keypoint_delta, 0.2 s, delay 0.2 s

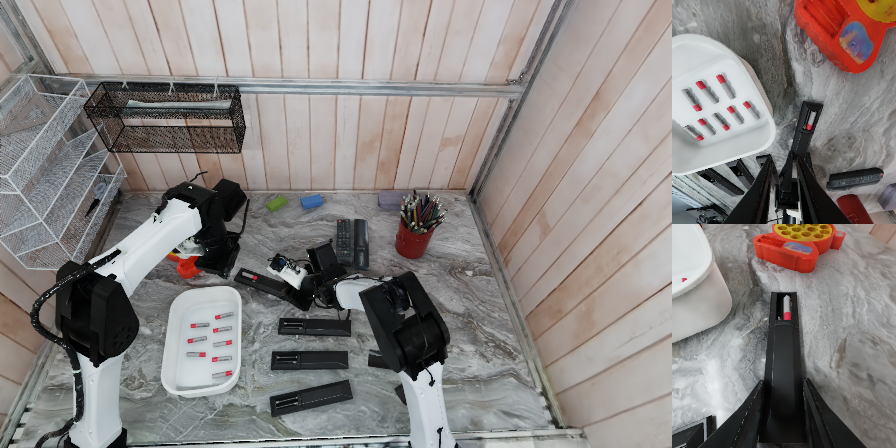R -104 859 491, -71 64 29, 36 -1 93, 40. L -231 753 478, 2 100 3, 22 -3 98, 26. Camera 879, 3 77 64, 100 -3 0

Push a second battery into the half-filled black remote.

R500500500504500511496500489 L469488448490501503507500491
